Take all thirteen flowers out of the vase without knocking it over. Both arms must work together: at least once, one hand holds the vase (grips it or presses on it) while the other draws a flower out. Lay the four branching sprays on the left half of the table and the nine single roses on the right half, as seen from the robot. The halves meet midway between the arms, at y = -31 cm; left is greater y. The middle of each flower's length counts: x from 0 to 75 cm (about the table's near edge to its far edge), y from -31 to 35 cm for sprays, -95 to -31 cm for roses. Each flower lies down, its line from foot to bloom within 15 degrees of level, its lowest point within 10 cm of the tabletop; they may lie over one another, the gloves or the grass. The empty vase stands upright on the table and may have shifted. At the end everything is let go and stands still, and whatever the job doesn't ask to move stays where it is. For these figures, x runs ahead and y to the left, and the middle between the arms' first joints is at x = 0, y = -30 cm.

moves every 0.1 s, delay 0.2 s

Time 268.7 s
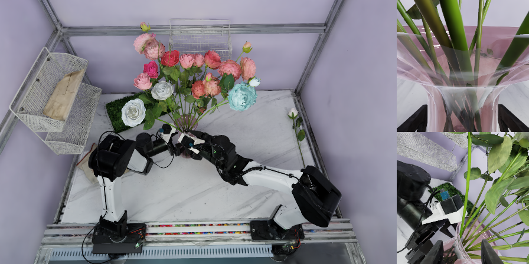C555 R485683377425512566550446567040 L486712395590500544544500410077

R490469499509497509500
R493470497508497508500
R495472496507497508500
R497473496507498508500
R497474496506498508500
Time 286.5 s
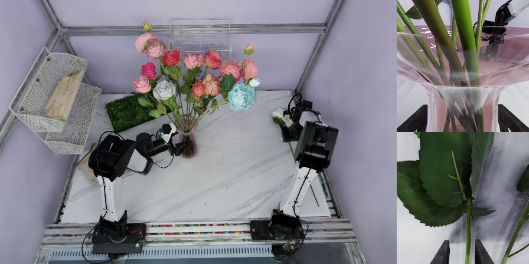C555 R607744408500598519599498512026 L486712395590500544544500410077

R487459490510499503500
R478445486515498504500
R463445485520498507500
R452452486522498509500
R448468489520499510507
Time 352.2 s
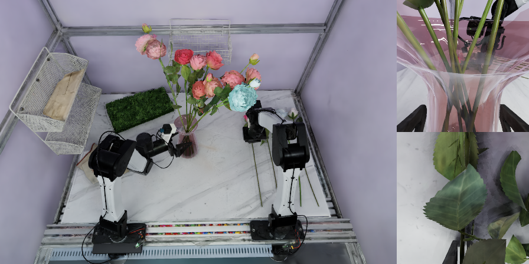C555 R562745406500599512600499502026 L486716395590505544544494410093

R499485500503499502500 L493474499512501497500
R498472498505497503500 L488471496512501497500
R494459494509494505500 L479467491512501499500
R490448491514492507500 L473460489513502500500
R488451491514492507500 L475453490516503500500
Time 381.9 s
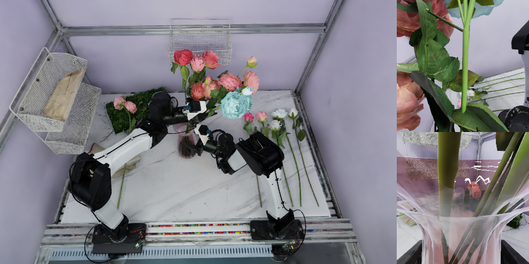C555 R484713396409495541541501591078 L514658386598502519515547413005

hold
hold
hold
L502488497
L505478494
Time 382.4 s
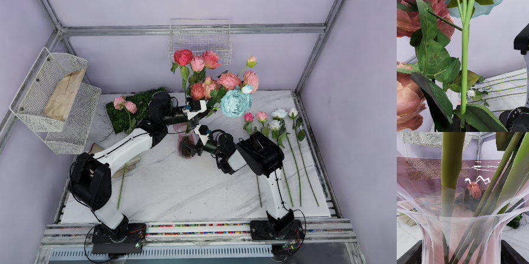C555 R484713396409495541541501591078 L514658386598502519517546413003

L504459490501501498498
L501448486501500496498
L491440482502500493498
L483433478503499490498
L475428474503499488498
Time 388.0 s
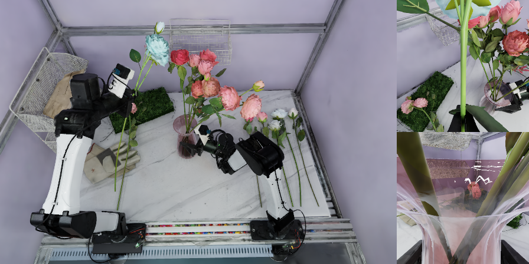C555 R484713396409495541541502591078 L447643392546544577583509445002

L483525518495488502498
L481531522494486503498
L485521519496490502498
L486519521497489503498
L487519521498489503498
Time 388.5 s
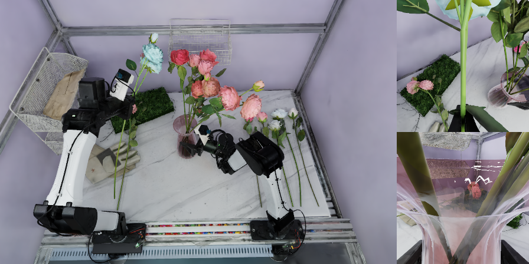C555 R484713396409495541541502591078 L441657397533556576589508455002

L486526524496487504498
L489519520497490503498
L492520520497490503498
L493522521498489504498
L493528523496488505498
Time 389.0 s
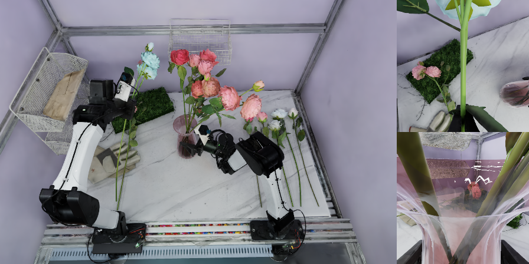C555 R484713396409495541541502591078 L436668403520565574593510466002

L493535526494487506498
L493536526494487507498
L493534525495486508498
L495533524495487508498
L496533524495487508498
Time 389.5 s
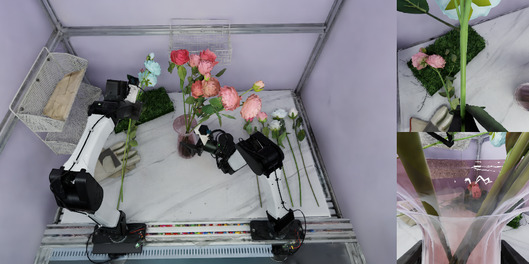C555 R484713396409495541541502591078 L435685410504575566596516476002

L496532524495487508498
L497514520499490505498
L498512519499490505498
L499514519499490506498
L501524521496490508498
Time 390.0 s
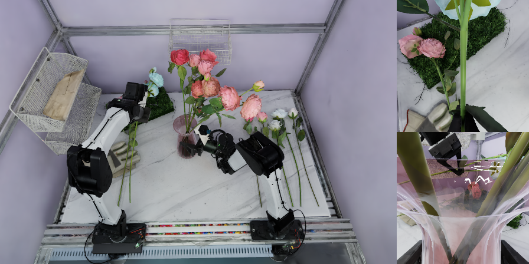C555 R484713396409495541541502591078 L434701416489582556596524484002

L500522514496492506498
L499525511495492506498
L498522509496492506498
L500523512496492506498
L500518509497494504498
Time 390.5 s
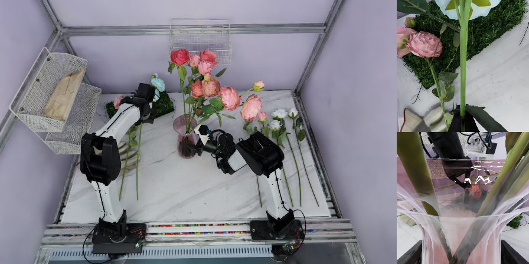C555 R484713396409495541541502591078 L435713421477585548594532489002

L499516506498495503498
L498511505499495503498
L499510506500495502498
L500512506500496502498
L500509505500496502498
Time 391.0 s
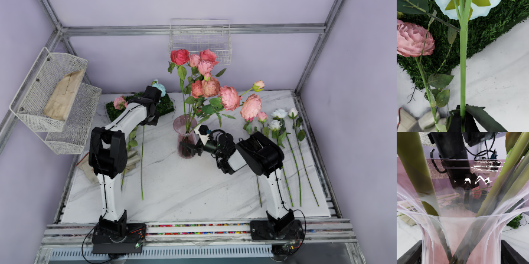C555 R484713396409495541541502591078 L436721423471586542593536490002

L500506506501496501498
L500505506502497501498
L500506506502497501498
L500508506501497501498
L500510504500497501498
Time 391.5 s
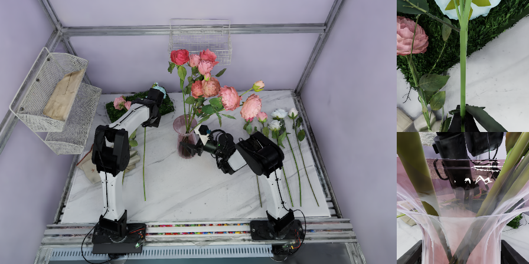C555 R484713396409495541541502591078 L436725423469586541592537492002

L500509503
L499508502
L499508501
L499507501
L499508501
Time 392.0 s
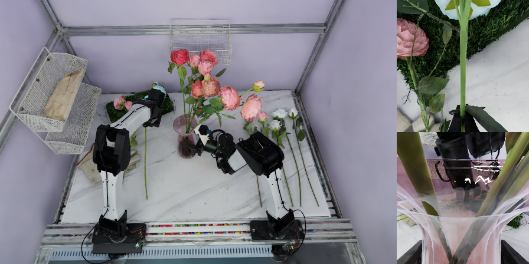C555 R484713396409495541541502591078 L436726424468585542592538494002

L499507501
L499507500
L499506498
L498506497
L499506496
L499505496
L500505496
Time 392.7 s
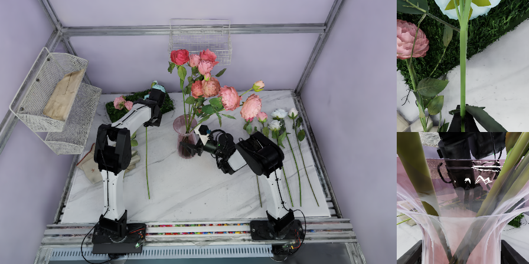C555 R484713396409495541541502591078 L436726425467585542592538495002

L500504496
L500504497
L500504497
L500504497
L501504497
L501503497
L500503497
L500503497
L500503497
L500503497
L499503497
L499502497
L500502497
L500502497
L500502497
L499502497
L499502498
L500502497499500500524
L500502497499500500524
L500498502502500500517
L502482515510499499500
L503474521513499498500
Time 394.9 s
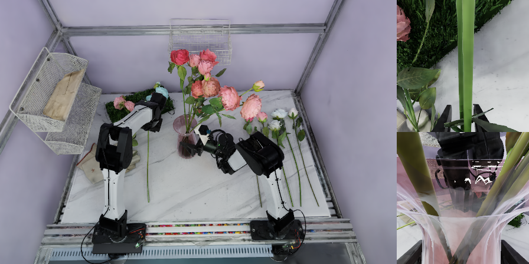C555 R484713396409495541541502591078 L436734418466589531592538489025

L503475520513499498500
L506465513513501498500
L509455505514502498500
L511444492515506497500
L514443480515509497500
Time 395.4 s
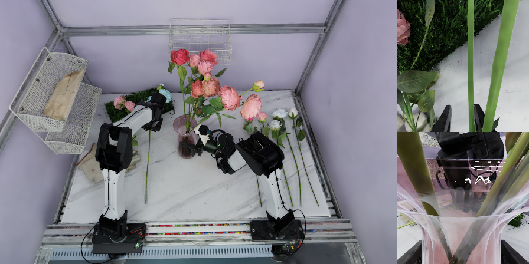C555 R484713396409495541541502591078 L437725421469586541593537492025

L514448474516512497500
L514452475518514496500
L514458477520515495514
L515462480521516495514
L518465481522516495508
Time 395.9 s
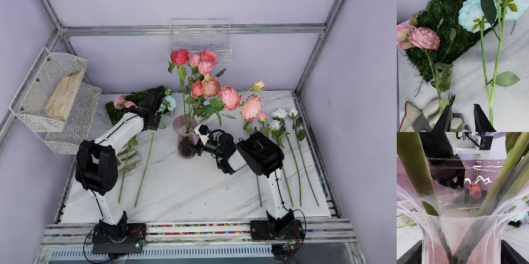C555 R484713396409495541541502591078 L440706410478578559593536487032

L521466482523516495500
L525468480523516495500
L527468479524516495500
L530471477524514495500
L532473477523513495500
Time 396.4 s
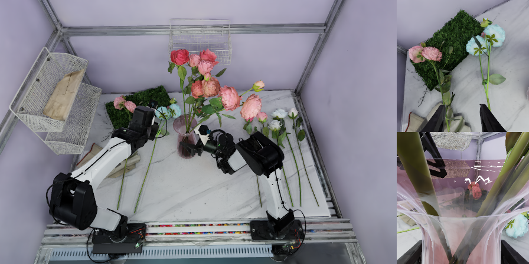C555 R484713396409495541541502591078 L446695398495560580591536479039

L527477483519509496500
L526479484518507496500
L527481482518506496500
L529483478517507497500
L530482478517507496500
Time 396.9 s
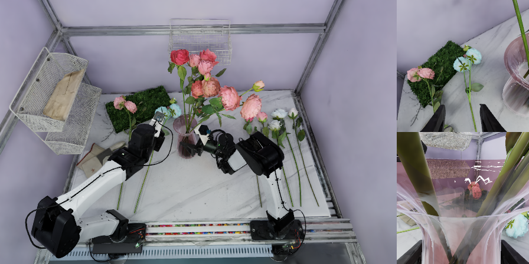C555 R484713396409495541541502591078 L460688386513540591588538471039

L530481479517507496500
L530483479517507496500
L532484480516508496500
L532484481516509496500
L528484485515509496500
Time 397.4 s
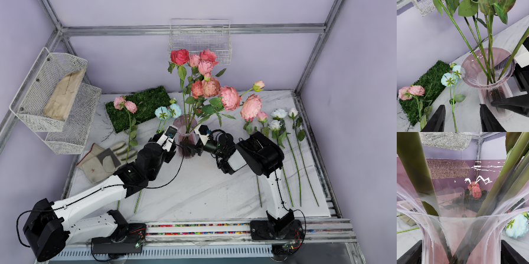C555 R484713396409495541541502591078 L473685376526526593584542465039

L526487489514509496500
L525489493512509497500
L524492495511509498500
L522492495509509498500
L516494496507507498500
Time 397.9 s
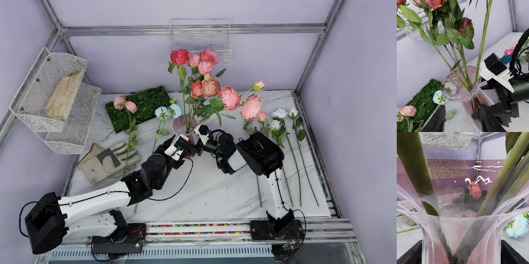C555 R484713396409495541541502591078 L483682372538511592580546462039

L515495498506507498500
L514497501505507498500
L514500502504507499500
L514501502504507499500
L512500503504506499500
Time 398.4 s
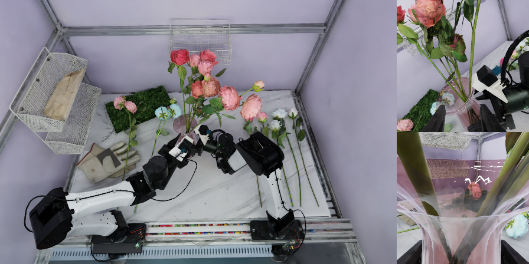C555 R484713396409495541541502591078 L488680371543506590578548459039

L512499505504506498500
L509499504503505498500
L507498502503504498500
L505496500502503498500
L504497500502503498500
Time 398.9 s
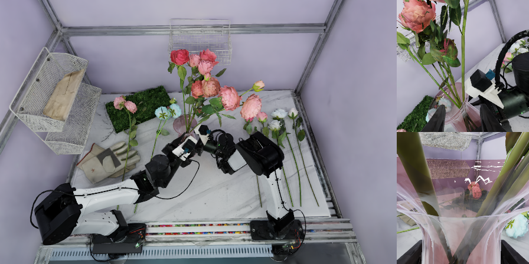C555 R484713396409495541541502591078 L490681373547504588576549457039

L504499500501502498500
L504499500501502498500
L502500501
L501500500
hold
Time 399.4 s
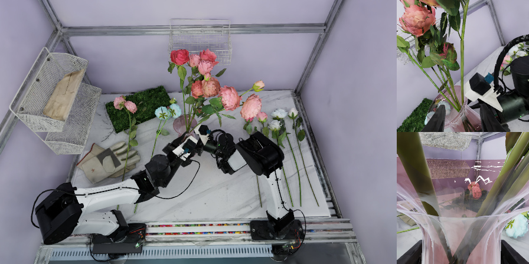C555 R484713396409495541541502591078 L491680373548503587576549457039

hold
L500502500
L500503500
L500503500
L500503500
hold
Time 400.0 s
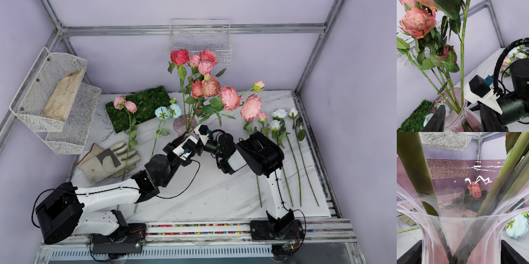C555 R484713396409495541541502591078 L492680373549502587576548456039

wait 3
L505491502
L510483505501500501500
L519476515
L525472524
L520480520
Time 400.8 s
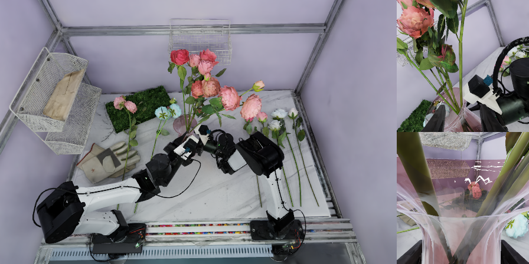C555 R484713396409495541541502591078 L494678374549502587576549456039

L516490523
L516495525
L518494528
L517493525
L513490518
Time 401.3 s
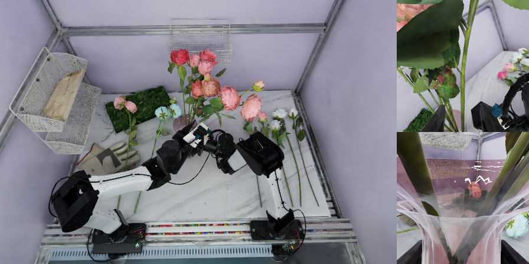C555 R484713396409495541541502591078 L501675385548503588576549457039

L510488514502502499500
L507488508502502498500
L505488504502501498500
L504488502502501498480
L504488502502501498480
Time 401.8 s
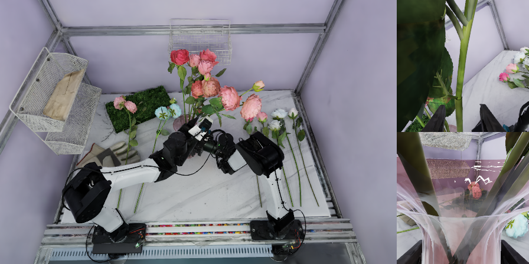C555 R484713396409495541541502591078 L504676390549504587575550456039

L504487502502501498489
L503488502502501498500
L502490502
L501495501
L500498501501500500480
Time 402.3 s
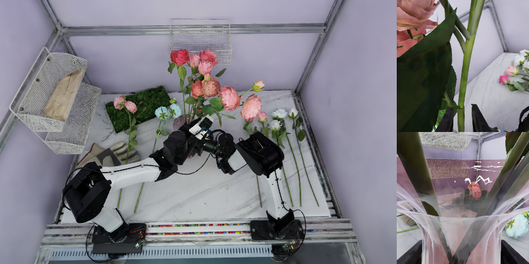C555 R484713396409495541541502591078 L505673390550502587575549456020

L500499501500500500480
L500500501500500500494
hold
hold
hold
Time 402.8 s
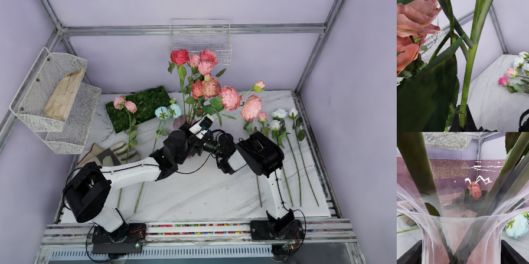C555 R484713396409495541541502591078 L505673390550502586575549456001

L502489499
L505480498
L511464495
L515455491
L517449487
L517449485
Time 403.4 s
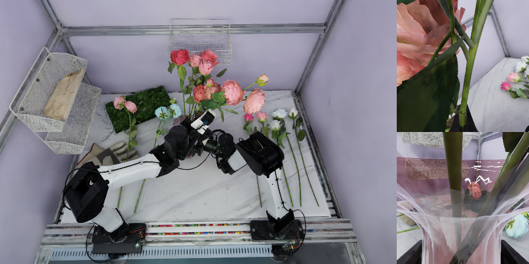C555 R484713396409495541541502591078 L508663391550499587576549457000

L516453485497499503500
L515457486497499503500
L516465488496499504500
L517473491495499505500
L516477492495499506500
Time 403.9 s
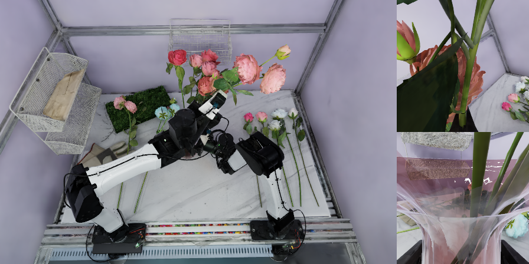C555 R484713396409495541541502591078 L515636387550495586577548458000

L515478491495499506500
L513479491496499505500
L513480490496499505500
L512483491496499505500
L512485492496499505500
